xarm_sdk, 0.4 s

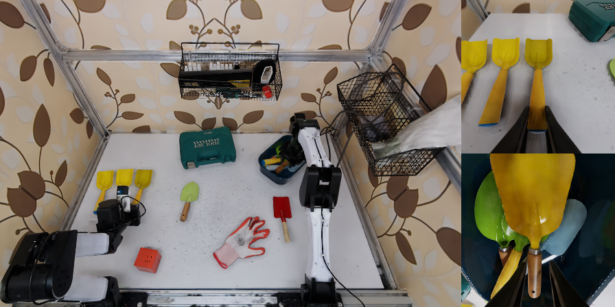R 519 -298 54, 13 10 -99, -67 -72 -16, 35. L 325 314 31, 80 -1 -59, -1 -100 1, 24. Camera -132 -63 889, 64 1 -76, 0 -100 -1
right.set_servo_cartesian([519.4, -298.2, 53.7, -170.5, -1.7, -43.1])
right.set_gripper_position(316)
left.set_servo_cartesian([325.2, 314.3, 31.4, 179.5, -53.5, 0.0])
left.set_gripper_position(218)

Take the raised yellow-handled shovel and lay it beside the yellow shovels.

right.set_servo_cartesian([521.7, -295.2, 39.7, -170.4, -1.6, -43.9])
right.set_gripper_position(310)
left.set_servo_cartesian([331.3, 314.3, 33.8, 179.7, -56.0, -0.2])
left.set_gripper_position(0)
